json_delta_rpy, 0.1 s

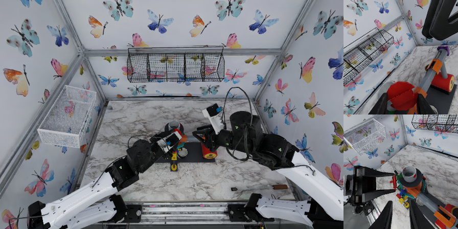R 210 -38 380, 52 72 -45, 70 -67 -26, 28. L 229 46 328, 72 -68 -12, -65 -60 -47, 41. Camera -114 60 881, 63 0 -77, -1 -100 0

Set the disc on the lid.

{"left": {"position": {"x": 0.5, "y": -3.1, "z": -0.4}, "rotation": {"roll": 0.7, "pitch": -0.9, "yaw": -1.2}, "grip": 0.32}}
